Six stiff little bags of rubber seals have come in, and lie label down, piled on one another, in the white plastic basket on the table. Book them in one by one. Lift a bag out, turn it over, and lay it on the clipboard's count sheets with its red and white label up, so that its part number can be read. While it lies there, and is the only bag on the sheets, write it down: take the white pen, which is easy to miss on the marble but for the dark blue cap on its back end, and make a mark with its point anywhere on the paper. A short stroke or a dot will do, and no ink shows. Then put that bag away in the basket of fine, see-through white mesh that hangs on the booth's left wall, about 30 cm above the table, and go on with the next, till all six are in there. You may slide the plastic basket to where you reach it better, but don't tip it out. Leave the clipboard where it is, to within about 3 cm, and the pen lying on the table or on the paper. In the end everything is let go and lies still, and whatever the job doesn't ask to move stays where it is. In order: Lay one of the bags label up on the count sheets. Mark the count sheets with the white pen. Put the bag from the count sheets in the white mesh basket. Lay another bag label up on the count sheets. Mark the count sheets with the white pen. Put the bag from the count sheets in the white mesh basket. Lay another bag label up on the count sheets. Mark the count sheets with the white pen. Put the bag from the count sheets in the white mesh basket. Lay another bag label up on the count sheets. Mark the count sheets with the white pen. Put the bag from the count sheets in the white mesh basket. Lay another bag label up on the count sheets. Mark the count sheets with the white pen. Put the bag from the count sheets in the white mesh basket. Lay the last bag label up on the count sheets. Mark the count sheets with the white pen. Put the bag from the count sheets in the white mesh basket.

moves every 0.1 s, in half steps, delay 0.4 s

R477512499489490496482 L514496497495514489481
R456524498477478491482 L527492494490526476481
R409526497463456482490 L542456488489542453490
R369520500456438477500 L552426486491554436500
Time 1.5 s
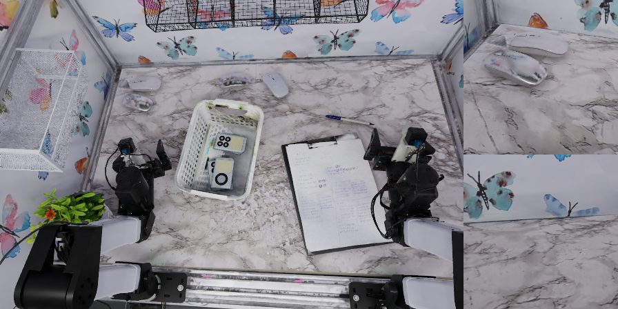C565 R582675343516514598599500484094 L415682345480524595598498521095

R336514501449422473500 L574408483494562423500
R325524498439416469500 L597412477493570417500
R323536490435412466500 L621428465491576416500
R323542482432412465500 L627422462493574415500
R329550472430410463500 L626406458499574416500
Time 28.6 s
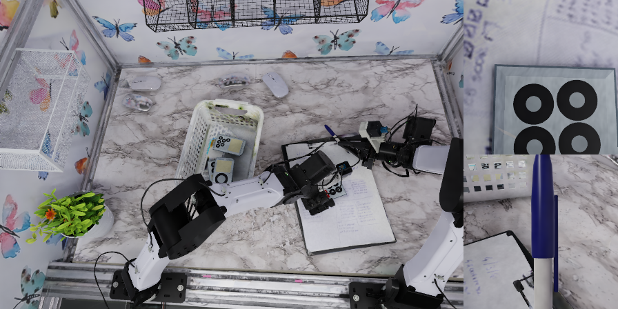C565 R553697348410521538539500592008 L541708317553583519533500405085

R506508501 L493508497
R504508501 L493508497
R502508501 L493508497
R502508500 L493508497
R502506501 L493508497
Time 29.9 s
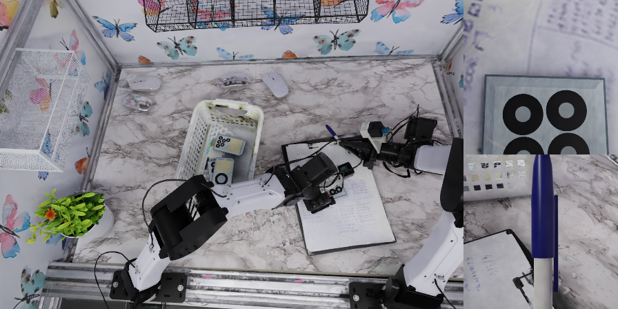C565 R554697348410521538539500592008 L542708316554582519533500405067

R501500496495502497493 L491508498
R500496492490502494493 L491508498
R499494496486498483493 L489500498
R500494500479494472493 L487490497497498505490
R500506516477486454493 L476454502500490502490
R497516530478476439493 L462422505500484502490
R491522541478468433493 L434372509504472499490
R485530542473464430493 L420328517509462494490
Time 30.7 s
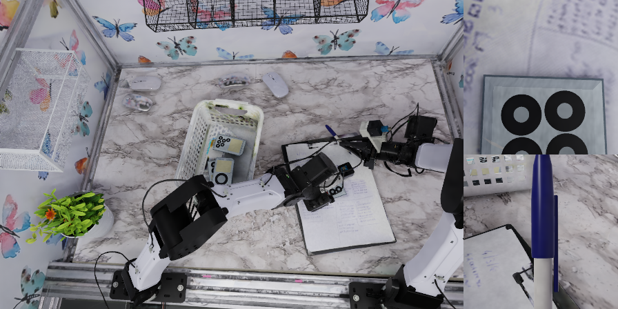C565 R555698348411526538539502592008 L542708317554582519533500405057

R485528542473464430493 L418290527516456482490
R489520548476466432493 L416272538523454474490
R487510550485470444493 L395298543523452474490
R483506551491474455493 L374332542521452477490
R482506535498482474493 L353366540518452481490
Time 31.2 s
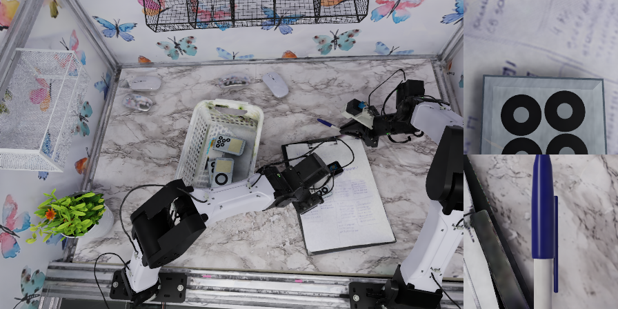C565 R557703361429567522529499596008 L530699314545587523543501410057

R477506526503488487493 L343380539518452481490
R475502508504492499493 L340384537520454481490
R472496513508496506493 L340384535520454481490
R470488513511496510493 L342386535520456481490
R470490511509496510493 L343390532521458483490
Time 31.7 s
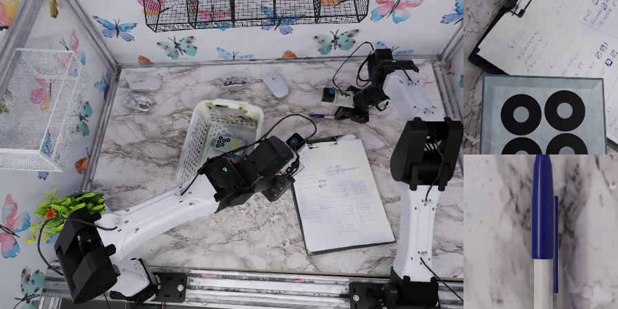C565 R557709375454588509514497599008 L510673319543581541564505423057

R470490511508496508529 L343396531521460483490
R472488511508496508529 L346398526521462485490
R471478509508496508521 L348398525521466485490
R470470503504498509500 L354396524521468485490
R460438505509506510540 L356388527525470484490
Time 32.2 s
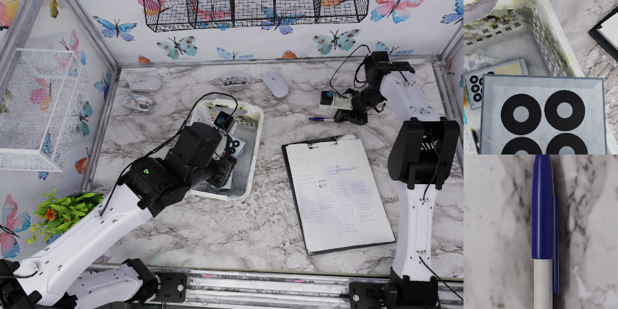C565 R558712374457590507513498599011 L473657326530576558586506449057

R448404508513514511540 L361376528529472485490
R416374493518532516521 L372364526532478486490
R387344490527546520500 L382354523532484488490
R356334474531560526500 L405336526535496490490
R343334477535568529500 L424328526534506494490
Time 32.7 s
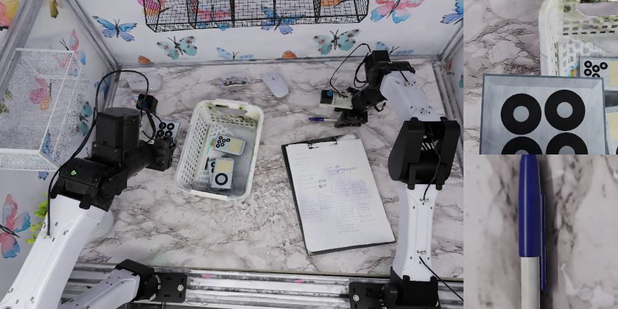C565 R558711375458590508515497599064 L438647332511574566598503480057

R340358464532574530500 L424338520534514496490
R342376455526578531500 L417354513535518500490
R347386452523580529500 L390398503531518503490
R350384449521582530500 L373428503528518504490
R356384445523582529500 L375446500525514509490
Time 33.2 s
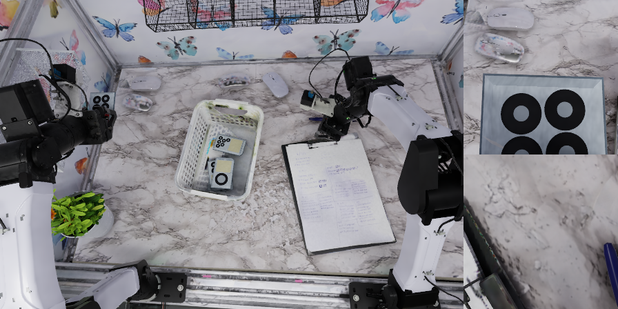C565 R542697362461590519538497592075 L413629338503568573600498498057

R360388438521584530500 L333450504525494527490
R364402429516582525500 L322452505524478548490
R369412424511580522500 L315452506524466566490
R376442424499576513500 L371464501517472556490
R387490422482572504500 L464448504517496539490
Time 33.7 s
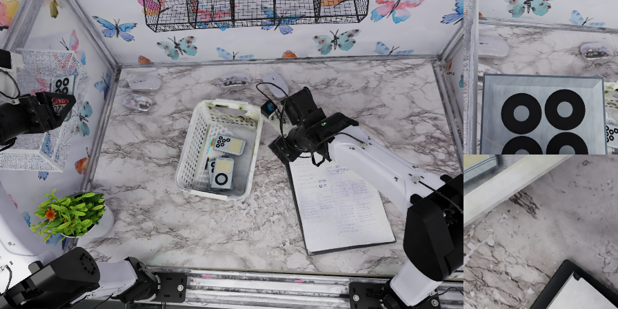C565 R510683342473587541575492566075 L399615339530558576595472484057

R409530427467564498500 L494432501522502532490
R424544431458556495500 L502432500523504528490
R442510452471538507500 L504432501522504526490
R448476471483524516500 L504432501522504524490
R467462475492512518500 L506434499521504522490
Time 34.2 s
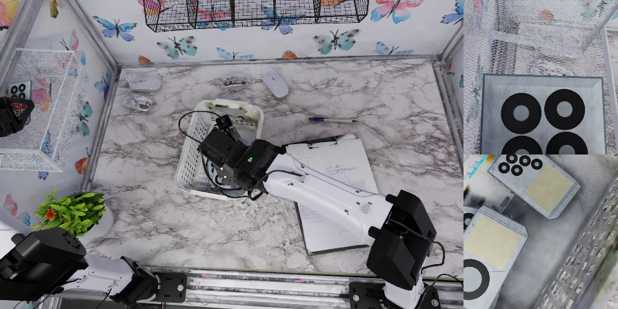C565 R481676326491587548594492533075 L373618339508562578599488499057

R468462479494506520500 L506446499518502516490
R473478480496502517500 L506466499511502510490
R471480480496500517500 L502488501
R467480483496500517500 L499504504
R467480483496498517500 L499514504
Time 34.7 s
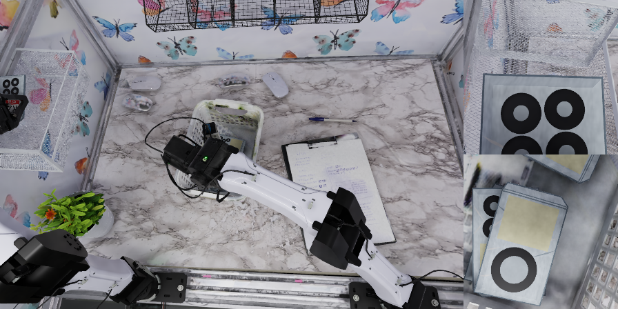C565 R473681323502592539599491514075 L373612340504557582600496498057

R470478486498498517500 L499514504497502495490
R477484491499498513500 L499514504497502495490
R486486495500500508500 L499514504497500495490
R492486502502500508500 L499512502
R495486503503500505500 L500510500
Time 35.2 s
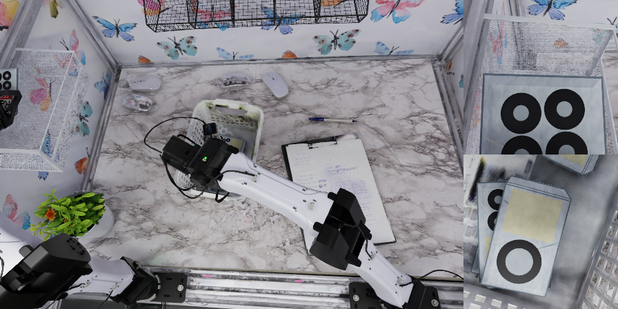C565 R472680322501593537599493513075 L373608339501553585600502498057

R497488505 L500508500
R500488502 L500508500
R502490501 L500508500
R502490501 L500506500
R502490501 L500504500
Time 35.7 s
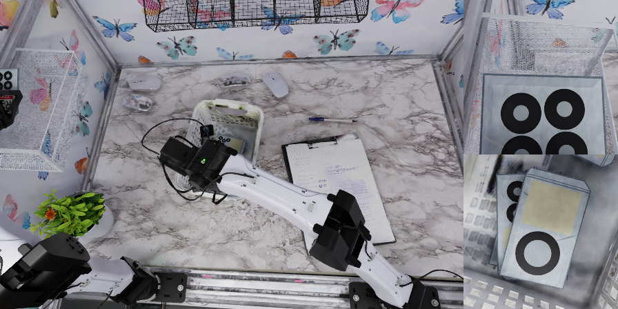C565 R470680320497594535599498514075 L373608340502553585600501497057

R502492501
R502498501
hold
hold
hold
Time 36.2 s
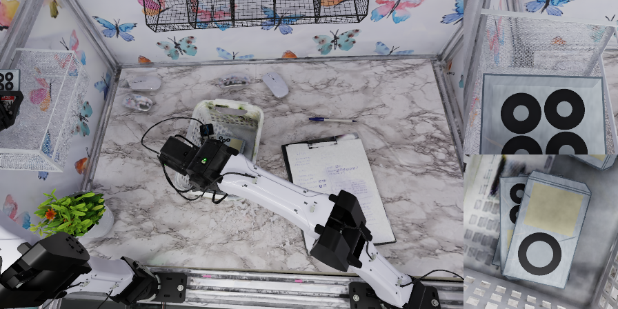C565 R469679320496593536599499514075 L373609340502554584600500497057

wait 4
R498516519508510500505 L494514501494498508490
R497530538515520503505 L491530504485494514490
R494564563523534503500 L491566512471492523490
R494594579527546502500 L490598519457490528490
R493616578525542500500 L487618526451492526490
R500632570518536496500 L480620529450492524490
R505616548509524496500 L473606527457492518490
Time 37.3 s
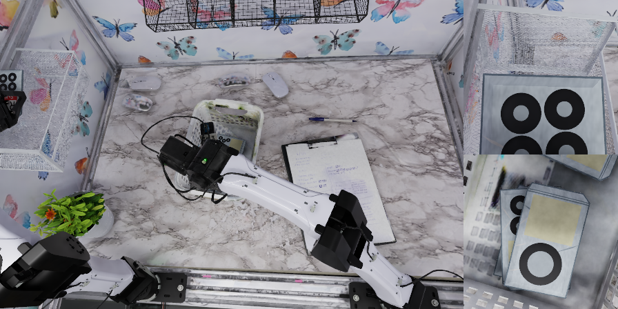C565 R469678321496592539599500511079 L374610340502556583600500497057

R503594532506514499500 L474594522466492514490
R506572519501508498500 L478566509478494511490
R507564513 L481546505490496511490
R509554510 L482526502496498509490
R512554507498504492500 L486518501500498508490
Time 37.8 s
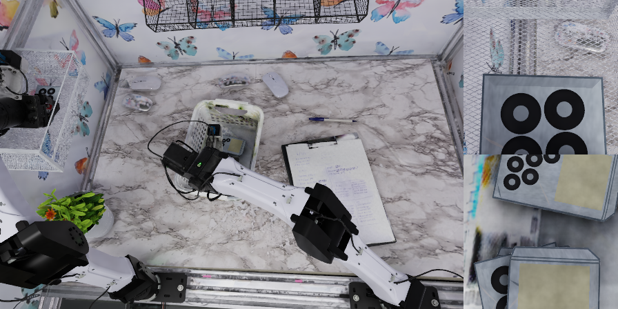C565 R468694333505586550600500491079 L376633348496578563599509496057

R512546506496504493500 L489510498499498506490
R512542506496504493500 L491510496497498505490
R512542506496504493500 L493510496497498505490
R512542506496504493500 L493510496497498505490
R512542506496502493500 L493510496
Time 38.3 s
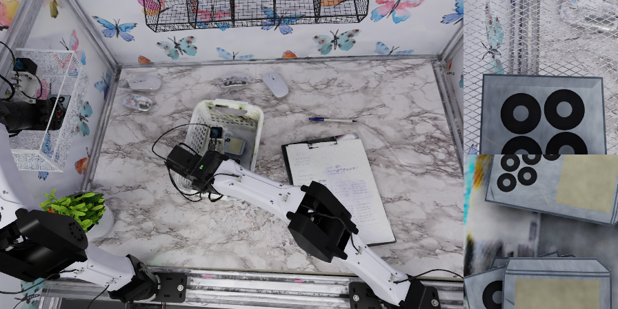C565 R468699334504586551599501490079 L374641349493581558599511496057

R509534504499502494500 L492510494
R505520503 L492510494
R502506501 L492510494
L495508495
R501504498 L495508495
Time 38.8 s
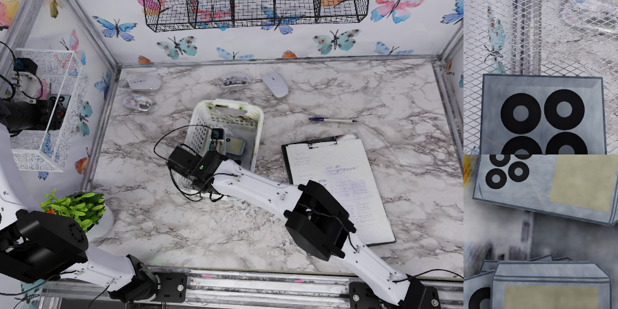C565 R469702334507586550599499489079 L374641350493581558599512496057

L495508495
L495508495
L497508497
L499508496
L499508496
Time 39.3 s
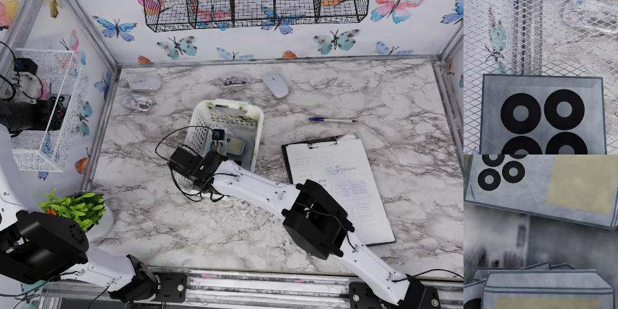C565 R469704335507586551599499488079 L374641350492581558599512496057

L499508496
L499508496
R501500498498500499467 L499508496496500499514
R501500498498500500467 L499508496496500499508
R502500500500500500482 L499506496498500499505
R501500498498500500489 L500506498
R501500498498500500489 L500506498
R500500498498500500489 L500506498
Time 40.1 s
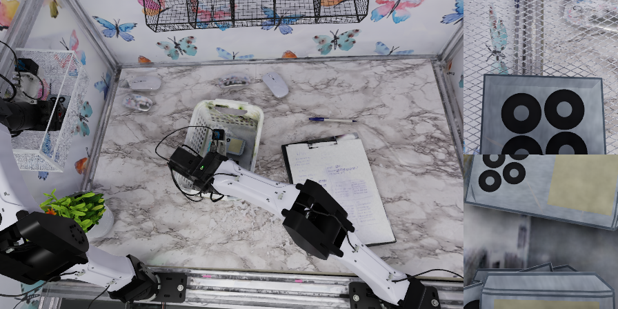C565 R469704335507586551599499488064 L374641350492581558599513496060

L500506498
L500506498
L500506498
R503498495498500499490 L507484494503502495500
R507496494497500497490 L514464491511504493500
R505464495498498499490 L524412480528506487500
R501434496 L534362471543508484500
R487382505504492518490 L544314459559508480500
R465336518513486540490 L555272456576510482500
R463322527521476565490 L589284459575514487500
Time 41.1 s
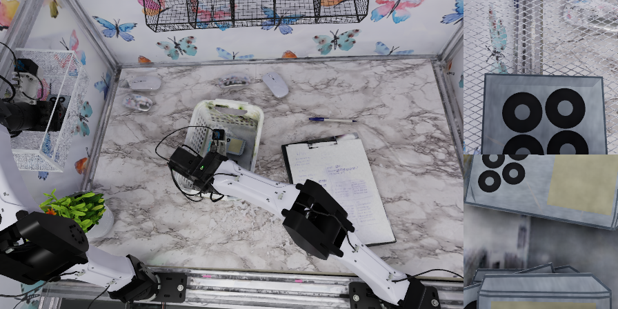C565 R469704335507586551599499488057 L374641349492581558599513495066

R462304538530468585490 L617318464566520493500
R467314543533464597490 L653374479552526496500
R460324548537460604490 L675416492543532498500
R459340543537456604490 L686444498538536489520
R459344534539452604490 L679446499539536483520
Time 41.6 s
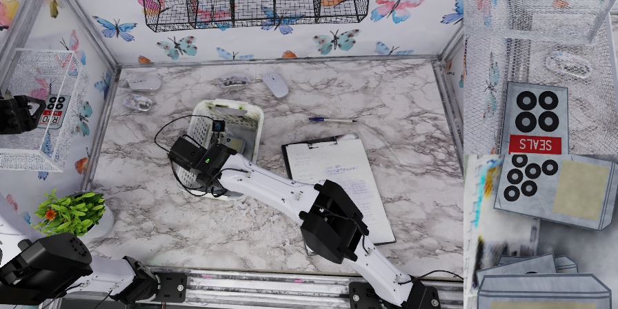C565 R470689334496586551599509493057 L378618341501563577600500498066

R462332529542452607490 L659456496536534461512
R467316526544452609490 L646462493534534443500
R473300525547452612490 L629476490529534423500
R482294519549454612490 L624480485527538412500
R493296512549454612490 L619476482528538409500
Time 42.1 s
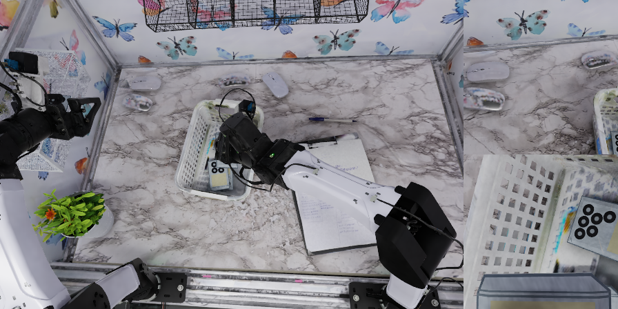C565 R475674339453570554585551508057 L409614338522553582597493479085

R501300504548454608490 L614468479530538411500
R504324501546458598490 L604458478532536419500
R509356496540462585490 L593448476534534424500
R510386489533472562490 L582442475535530430500
R507396488531480544490 L578442472536528434500
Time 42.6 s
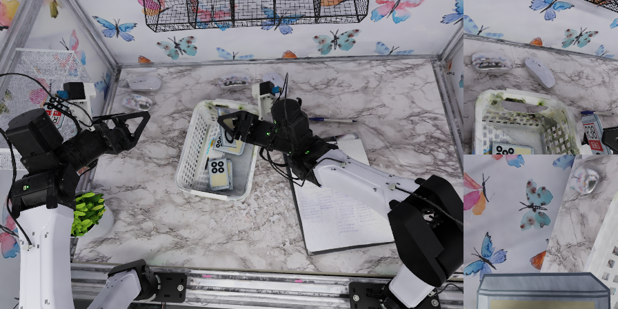C565 R476655348414520548537588529057 L435631337557533575576444466085

R507396484532486532490 L573452471533526439500
R507404484532490523490 L568460468532526443500
R507426484527494518490 L556460468528520454500
R506444488524496513490 L543454472529514466500
R506450488521496511490 L525432476534508478500
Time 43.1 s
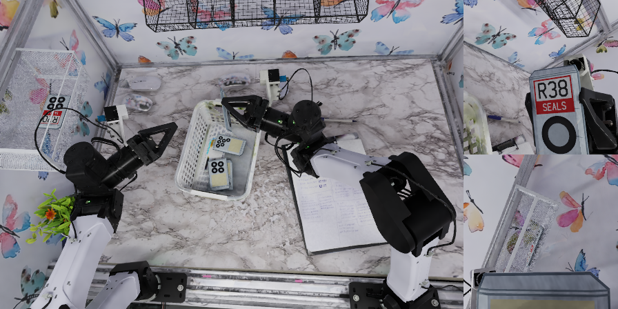C565 R477644352408484537499593537057 L450643335575505566539416462085

R504452491521496510490 L511420479536504486500
R504458491518498508490 L506422482535502492500
R504468493514498507490 L506436482530504495500
R503482495509500504490 L507444484526504496500
R501492498 L507448484524504496500
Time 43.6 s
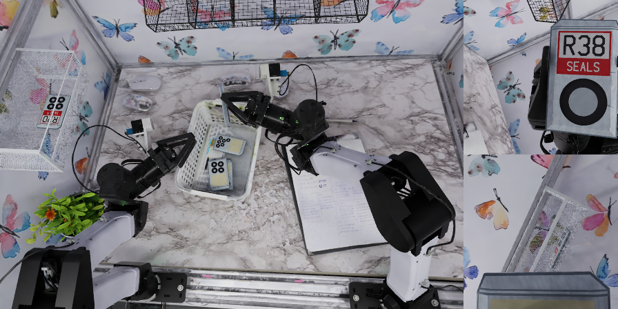C565 R477638351409477533492590543057 L459651333580490560516408464085

L507454486522504499500
L506462488518502500500
L503470493512502499500
L501480498508500500500
L500488502
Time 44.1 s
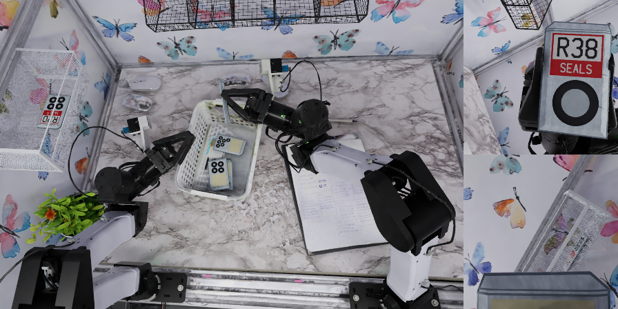C565 R478634349409471530488586549057 L459646332579484559513410458085

L500496502
hold
hold
hold
L514504515498496500500
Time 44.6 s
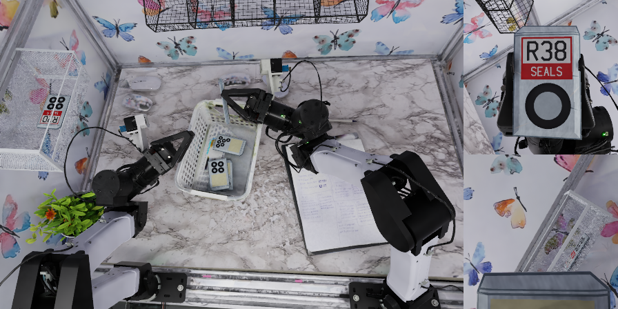C565 R478634349409471530488586549057 L460642331580480557512414451085

L527506527498494499500
L561506543495494497500
L585512558493494497500
L589508555493496497500
L576504552496494499500
L544502541496492501500
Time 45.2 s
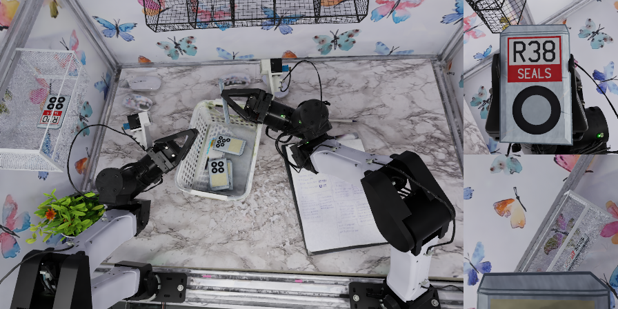C565 R478634349409471530489586550057 L462640331580478556512414450085

L531504534496494501500
L514510525494494501500
L511516520495496503500
L505522513493498504500
L503522512495498503500
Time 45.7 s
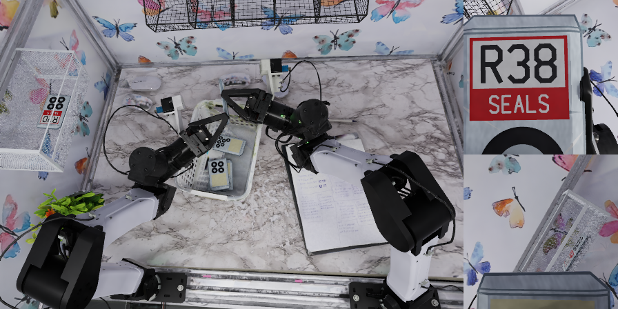C565 R478634350409471530489586549057 L481637339581476553508414449085

L503522512493498504460
L503522512495498503460
L501514506499500502478
R501504504 L502506500500502502489
R501504504 L502506500500502502489
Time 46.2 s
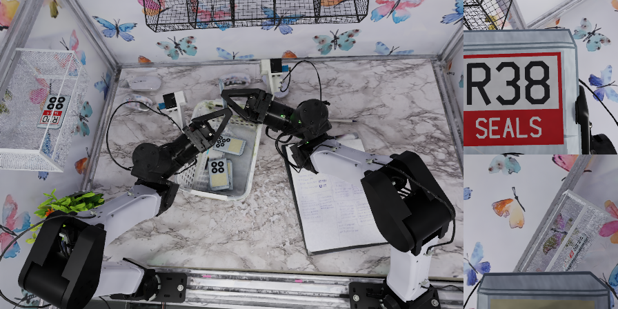C565 R478634349409471530489586549057 L482637341580476554509414449077

R501504504 L502506500500502502489
R501504504 L502506500
R500504502 L501504498
R500502502498500499519 L501504498
R500502502498500500519 L501504498
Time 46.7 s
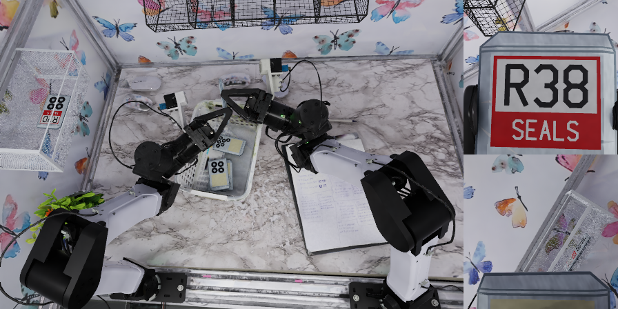C565 R478633349409470530488586550057 L482638342580478556510413451057

R500502500498500500514
R501494496
R501494496 L497502505
R501494496 L497502505
R513500485505494497500 L492504500498500500490
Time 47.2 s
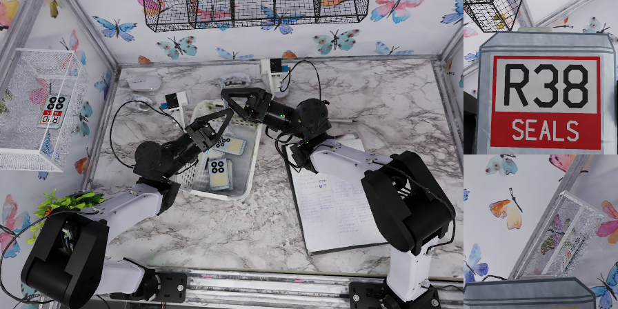C565 R478634350409472531490587548074 L483639341581478555510414450057

R527506473509490494500 L488508494499502504490
R563536471513484476500 L498534482501508522490
R592558472517478459500 L504556474507510537490
R614568486522474444461 L535588457515520562490
R615568490526470436461 L566614441519528580490
R592564483523466439479 L593634433520536594490
R575558478520466444500 L608636427523542599490
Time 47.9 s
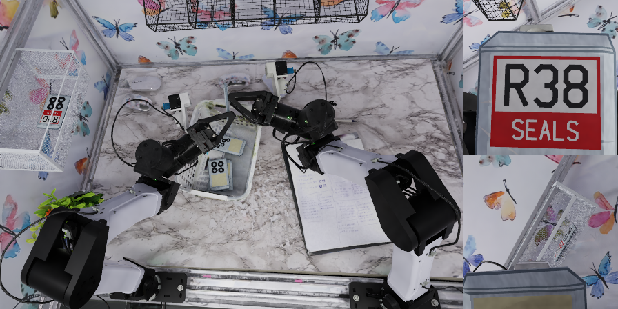C565 R481638349408475529492587548075 L483641341583481552512414451057

R562552473517468451500 L603632433526540601490
R558550466512470456500 L595646439525538605490
R557548462511470458500 L587660441521536608490
R562554467508470457500 L581658442522536610490
R571572471507468451500 L574646446525536605490
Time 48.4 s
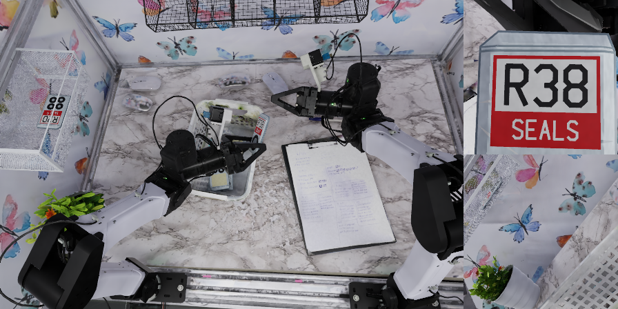C565 R507650356403509522521578559036 L500659329592520533538435434057

R582588473503468444500 L566634450528538600490
R606594477508464430500 L543622465528532586490
R625590483515462423500 L526614480526528574490
R642584493521460413500 L503598493520518551490
R650582500524460408500 L497582503514510532490
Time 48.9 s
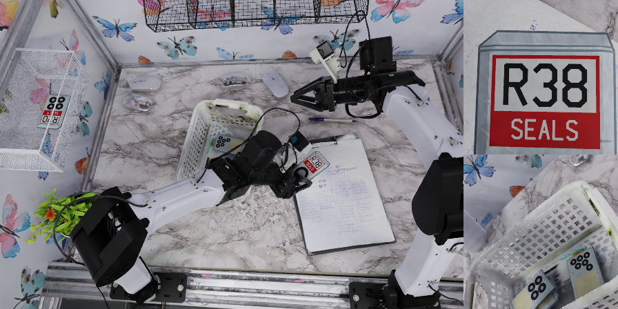C565 R520655359407535514534559573036 L526683317572567516544473414057

R641574504523464413500 L487564505508504517490
R631568506522468419500 L491550504504500509490
R594552499511476442500 L493540504
R561538496505482462500 L490538500
R529526491497488480500 L485534499499498506490
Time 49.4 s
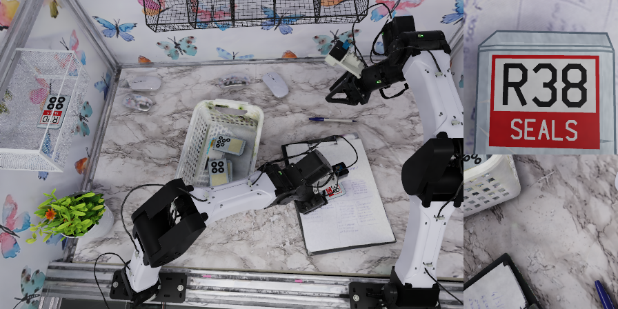C565 R543667367431571515544525586036 L535701312550586514532497405057

R509520488494492491500 L485528497499498506490
R499516488493494497500 L487522499499498506490
R495512487492496502500 L487520499
R493512487493496504500 L487520499499498506490
R491512486491496504500 L487520497499498506490
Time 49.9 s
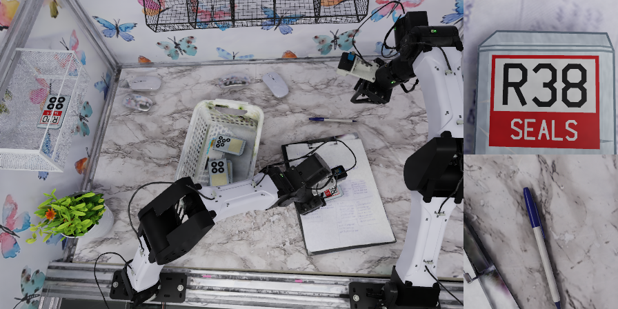C565 R562674371460590520538497592036 L535706313548586516532500405057

R491512488491496504500 L487520497
R491508488493498504500 L489514498
R492502492495498505500 L496506499
R492496494 L498504499
R495494495 L498504499
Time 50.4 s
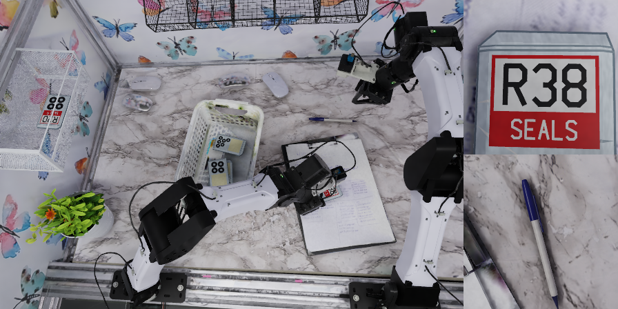C565 R563676370462591518537497593036 L534708313547587516532500405057

R496494499 L498504500
R496496501 L498504499
R499496502 L498504500
L498504499
L498504500
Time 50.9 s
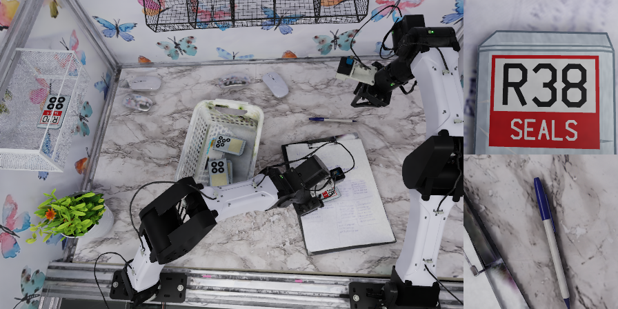C565 R562677369460590515536501593036 L534708313546587516532500405057

L498504500
L498504500
L498504500
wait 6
R498520509504494499500 L498502500498498500529
R495540515506486499500 L498502499498500500529
R489588523504474499500 L497502497498500500520
R483632524500466498500 L496502491
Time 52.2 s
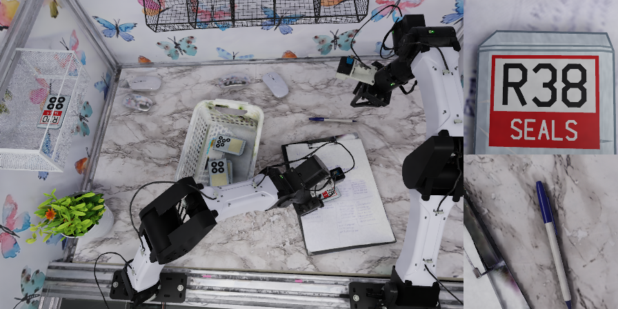C565 R562676369459590515536501593036 L534708313546587516532500405057

R481658523498464499500 L489484486495502503500
R478660520498464499500 L482466484495502503500
R481620515502474500500 L466428479495502503500
R485584514504482501500 L451392474
R489552507504490501500 L456380479
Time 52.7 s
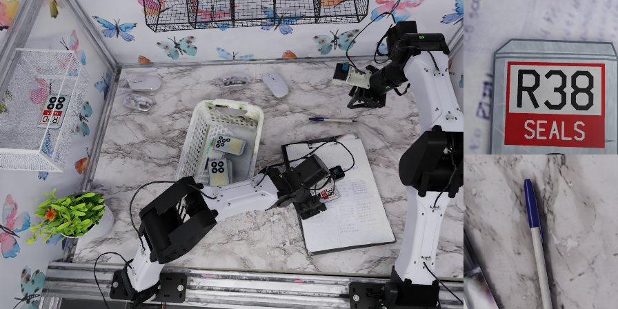C565 R561684373459590515528497596036 L534708314546587518533502406085

R492542500 L475374489504502489500
R491538490496496501500 L493402497505502486500
R493530487494498501500 L498432500506502488500
R492518492 L503448503504502489500
R493516489 L507448504505502486500
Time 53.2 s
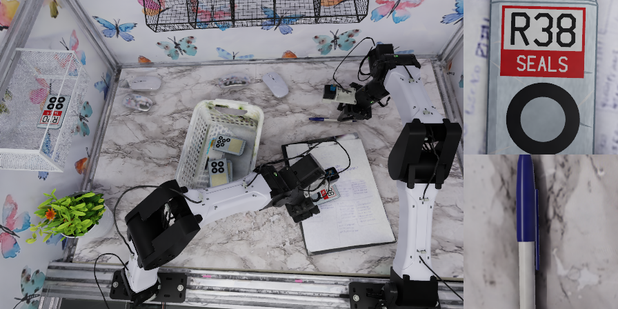C565 R559708376458590508514498599036 L527701310540590514534500406085

R493516487 L510446506505502486500
R493516487494498501500 L510446506507502486500
R493516487494498501500 L510448506505502486500
R493514487 L508458506506502488500
R494512491 L505478505503502493500
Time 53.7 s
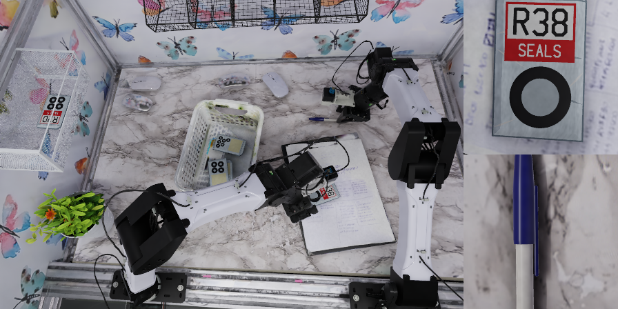C565 R559710376458590508513497599036 L525698309540591514534500406085

R497508495 L505494503
L504502501
L505502503
L505502503
L505502503
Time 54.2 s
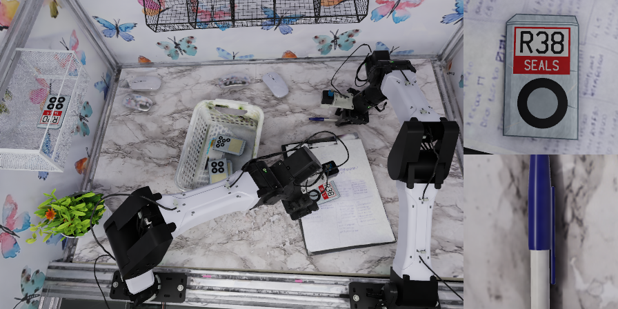C565 R559712374457590506513500599036 L525691310545588516533500405085

L505502503
L505502503
L502502501
L502502501
L502502501
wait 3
L500504500
L500504500
L500504500
hold
hold
